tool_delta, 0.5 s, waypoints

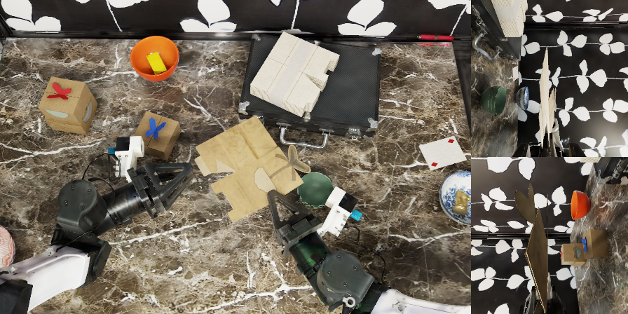R 53 765 259, -50 3 87, 2 100 -2, 2. L -102 761 304, 88 2 48, 2 -100 1, 30. Camera 939, -2 92 40, 100 2 0

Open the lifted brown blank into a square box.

R500500500500500500498 L499497515499502497501
